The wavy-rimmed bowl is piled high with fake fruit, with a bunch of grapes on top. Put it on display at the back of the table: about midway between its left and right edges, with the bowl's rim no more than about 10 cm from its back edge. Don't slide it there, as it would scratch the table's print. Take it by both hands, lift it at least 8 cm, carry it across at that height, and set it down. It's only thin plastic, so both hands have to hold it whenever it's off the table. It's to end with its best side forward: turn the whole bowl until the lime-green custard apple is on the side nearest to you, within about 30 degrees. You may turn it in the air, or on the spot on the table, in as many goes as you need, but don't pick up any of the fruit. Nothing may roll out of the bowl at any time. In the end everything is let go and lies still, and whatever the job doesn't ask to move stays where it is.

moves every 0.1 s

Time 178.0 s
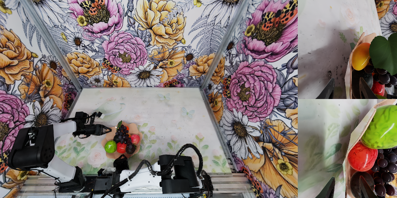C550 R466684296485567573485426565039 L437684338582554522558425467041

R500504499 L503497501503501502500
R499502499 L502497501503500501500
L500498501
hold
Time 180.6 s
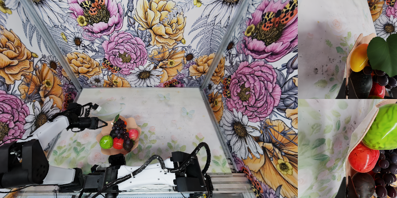C550 R465663296485568572486426566002 L437662338580556522560428465003

R504468500 L502468501
R504474500 L502474502
R504480500 L502480502
R503483499 L502483502
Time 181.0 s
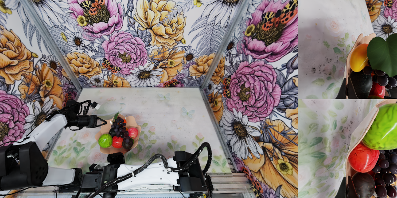C550 R465659296486568572486426566002 L437658338580556522560428465003

R503485499 L502485502
R502485500 L502485502
R502486500 L502485502
R503486500 L502486502
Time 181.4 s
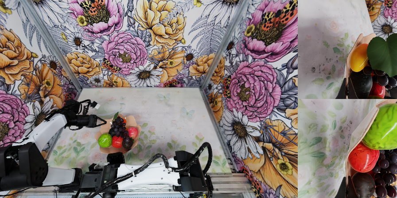C550 R465658296485568572487427566002 L437657338580556522560428466003

R503489500 L502489502
R502493500 L502493502
R501497500 L501497502
L501498502
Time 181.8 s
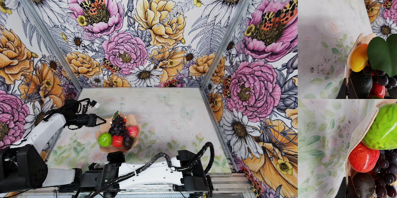C550 R465656297485568572486426566002 L437655338580556523560428466003

L501499502
L501499502
L501499502
L501499502
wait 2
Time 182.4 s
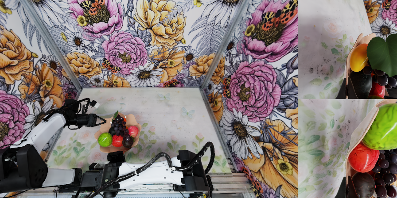C550 R466656297485568572485426566002 L438654338580555523560427466003

hold
hold
hold
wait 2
R502501504 L500501505
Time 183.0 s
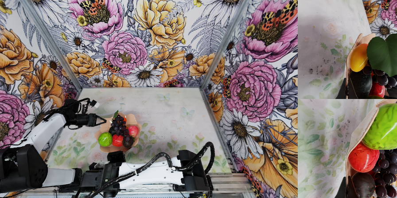C550 R466655297485567572485426566002 L438654338581554523559427465003

R505501510499498500498 L501501510500498500498
R509501520499495500498 L502500518500496500498
R513501527499493501498 L504500523501494501498
R515502534499492501498 L504499529501492501498
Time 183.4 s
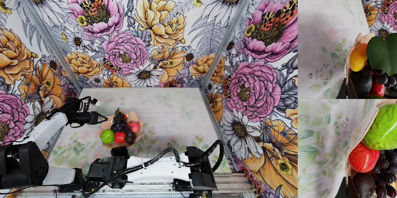C550 R469655303482568571481427565002 L439654343581553525558426468003

R515503538500491501498 L503500534501490502498
R510504534500492501498 L501500531501491503498
R510505535500492502498 L501501533501490504498
R511505537500492501498 L501501533501489504498
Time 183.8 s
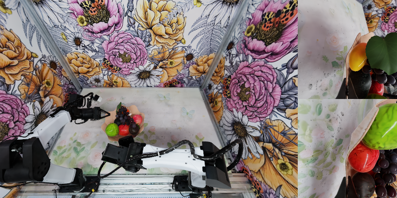C550 R474654314477569569476427564002 L441654351580552531560425473003

R513505540500491501498 L502501536501488504498
R513504542500490501498 L502500537501488504498
R513505543500490501498 L502499538502488504498
R513504543500490501498 L502499538502488504498
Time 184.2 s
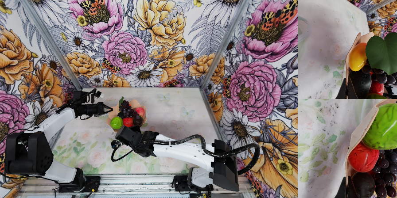C550 R480655327470570565470428563002 L443655361576553537562425479003

R514505543501490501498 L502498538503488504498
R514505544501490501498 L503497538503487504498
R514504544501490501498 L503496538504487504498
R514503544501490501498 L503496538504487504498
